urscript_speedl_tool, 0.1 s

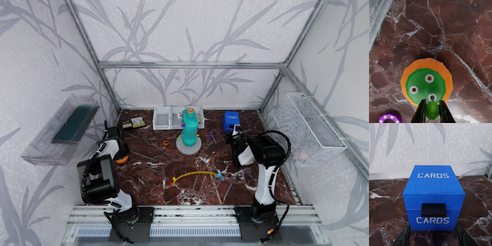R 327 805 590, 11 15 98, 99 0 -11, 51. L -370 821 422, -20 95 24, 86 6 51, 12. Camera 887, 1 77 63, 100 -1 0

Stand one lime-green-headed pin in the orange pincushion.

speedl(in_tool([0.000, 0.000, 0.000, 0.00, 0.00, 0.00]), a=5) # right
rq_move(107) # right
speedl(in_tool([-0.012, 0.002, 0.029, 0.00, 0.00, 0.00]), a=5) # left
rq_move(241) # left
